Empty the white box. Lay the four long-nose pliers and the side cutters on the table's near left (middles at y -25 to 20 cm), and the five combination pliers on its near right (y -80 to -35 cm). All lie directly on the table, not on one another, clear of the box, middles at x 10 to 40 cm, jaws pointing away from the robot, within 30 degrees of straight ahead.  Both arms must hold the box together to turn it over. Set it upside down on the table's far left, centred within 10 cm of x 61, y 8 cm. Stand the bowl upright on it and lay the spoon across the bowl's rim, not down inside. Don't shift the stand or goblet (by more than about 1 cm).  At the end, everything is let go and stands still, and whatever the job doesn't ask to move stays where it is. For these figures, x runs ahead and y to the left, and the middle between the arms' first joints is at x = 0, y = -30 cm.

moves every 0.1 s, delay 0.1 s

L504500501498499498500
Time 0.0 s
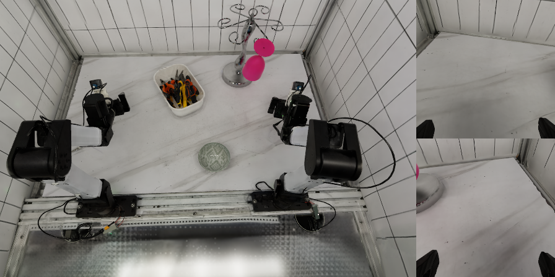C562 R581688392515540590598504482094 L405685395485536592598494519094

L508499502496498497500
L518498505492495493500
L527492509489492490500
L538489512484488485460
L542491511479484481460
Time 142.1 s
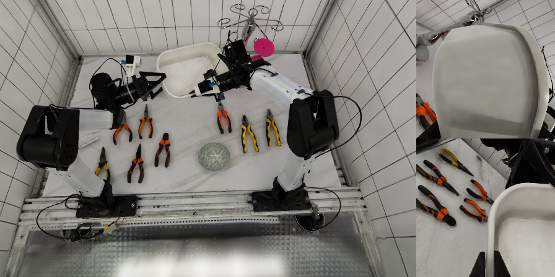C562 R487653376408538495468434568007 L466646385592491539515417446075

R481465534565492520494 L492428487566493520490
R480462535565492521494 L494428483566494521490
R479457536565493522494 L497430480566495523490
R478455537564493523494 L498434477565495524490
R478452535563494523494 L501439474564497526490
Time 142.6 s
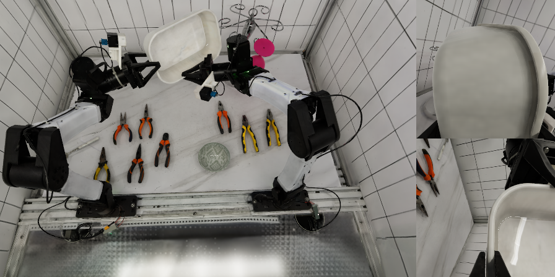C562 R480640386401512503489401504007 L462624384590487542539479410075

R478446533563495524494 L502441471564497527490
R480439529562497525494 L504442468563499528490
R481435524561498526494 L505445465562501530490
R483432518559501527494 L506449463559503531490
R484431513556502528494 L507453460557505531490
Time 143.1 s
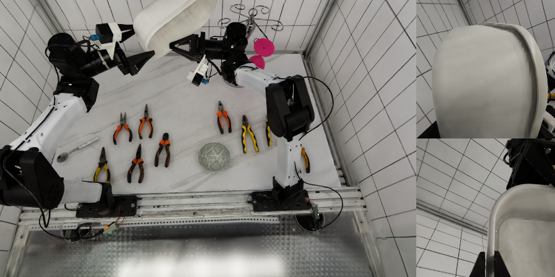C562 R473620395402485491517418445007 L460605382589488544544547423074

R488437506550503527494 L507461459550508529490
R490443502544503525494 L508468460544509527490
R493458500534504521494 L508480463534511523490
R495469500527504517494 L508488466526511519490
R497485502517504512530 L509498471516512514490
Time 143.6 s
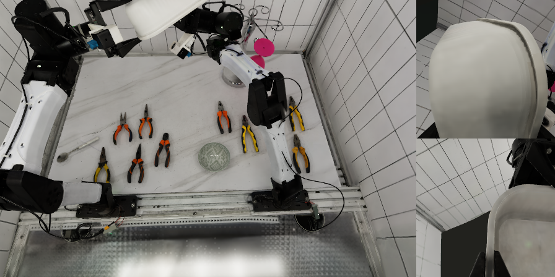C562 R469596396410465476536469412007 L459587376590494543523591465074

R498494504511503508530 L509503475509512510490
R500501506502502503522 L509507478504512507490
R505497505497502501500 L507509481501511505490
R512496504486502495500 L507508482500511503490
R516495502476501489500 L507505482500511502490
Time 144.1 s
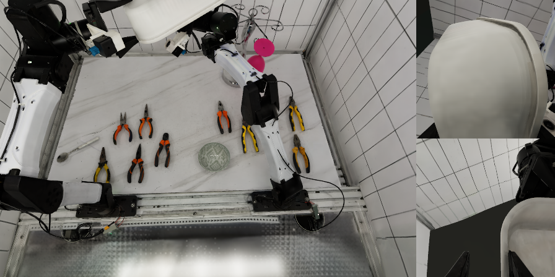C562 R465599397410466474536471411036 L460587374591499542514595473074

R523492500465501484500 L507502480502512502490
R526490499458501481500 L507501480502511502490
R534493499452504482500 L506501482501510501490
R539498500447506483500 L505501485500508501490
R542505499443509486500 L503500488499506500490
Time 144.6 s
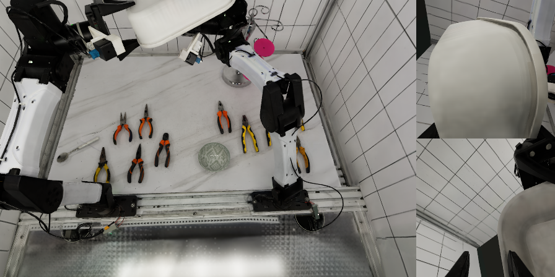C562 R472601393403482484524427436036 L461587372593499536511596475074

R543508498442512487500 L501501494499503500490
R544512496441515490500 L500502500
R546513496441518491500 L499504504
R549517495442522493500 L497506506497497501490
R551520495442525493500 L494509508497496501490
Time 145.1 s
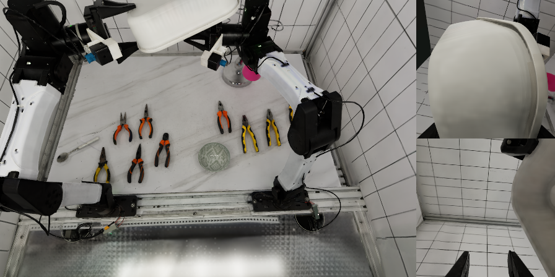C562 R487607387400499502501400501036 L462586368595499531509596475074

R553525494442529495500 L484520514497492503490
R554527493443531495500 L476530519497488504490
R557531491444535497500 L461547529497481507490
R559532490446537497500 L452557534497477509490
R562535489448541498540 L444564539497473511490
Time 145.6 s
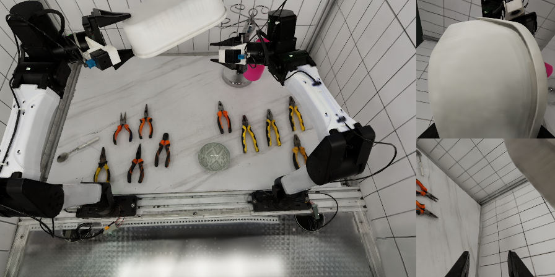C562 R507618381406521527502425566036 L455596372591504541508596472074

R564536489451544499540 L441568541498471512490
R567538488454547499539 L440569541498471513490
R569539487457550500519 L439568541499471514490
R573537487461554500510 L438564541500471515490
R575537486465556500500 L436564544501471515490
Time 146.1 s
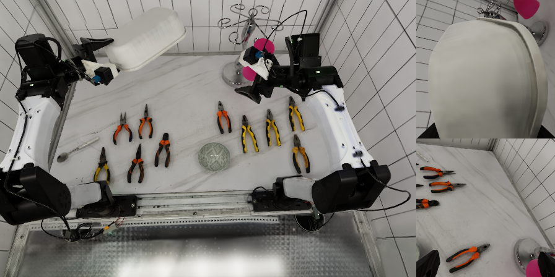C562 R532635371431552550545478586093 L430626386567522571506594465074

R578535485470559499500 L434566546501471515490
R580534484473561499500 L432566547501470515490
R580531481478562498500 L431563546502470516490
R580528480482562497500 L430558545503469517490
R572522481487556496500 L431556544504470517490
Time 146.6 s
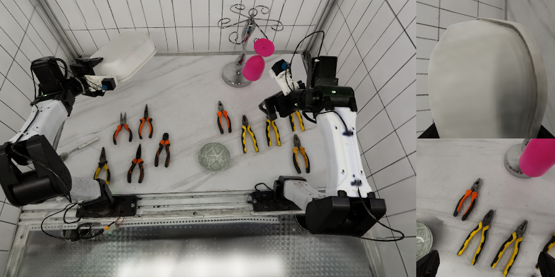C562 R558652361472577558591503541093 L407657400536538585505591458074

R564515484492550495500 L431554542504471517490
R548505492497537495500 L439551536505474515490
R536498498501527495500 L446547531506477514490
R525492505504517496500 L460536522507484511490
R519489508506512496500 L470527516508489509490
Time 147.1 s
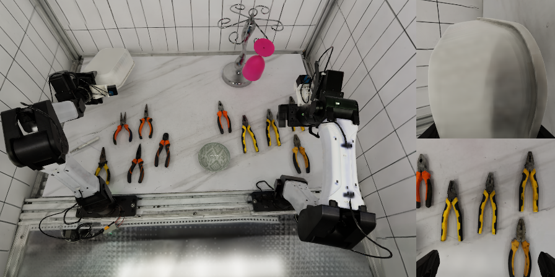C562 R572659354497585552600502503093 L389684411506547588504588453074

R515488509506509496500 L479511510509493507490
R514487510507507496500 L485502508509495505490
R513487510507507496500 L488495506508496504490
R513487511507506497500 L490494506507497504490
R511487511507505497500 L491497504505497503490
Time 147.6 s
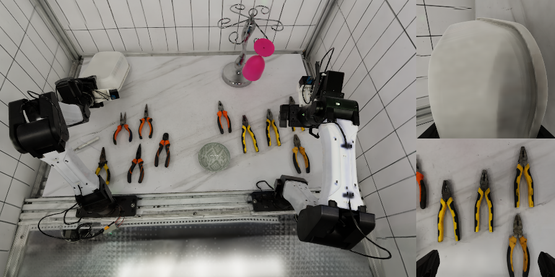C562 R573659354500585552600501498093 L386688412500542591502591458074

R508488510506504497500 L491499502504497502490
R505490508505502498500 L492501502503498502490
R502491506504501499500 L492502501502498502490
R501494504 L493502501502498502490
R499497501 L495500501
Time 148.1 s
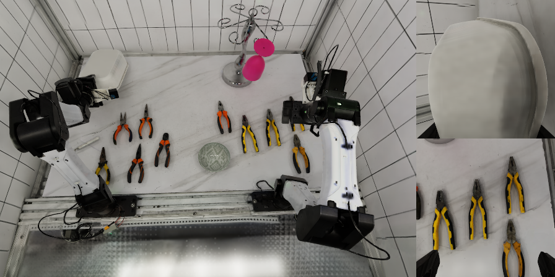C562 R575657356503582557600500494093 L385688413499541591502591459074

L497498501
L499498501
hold
hold
hold
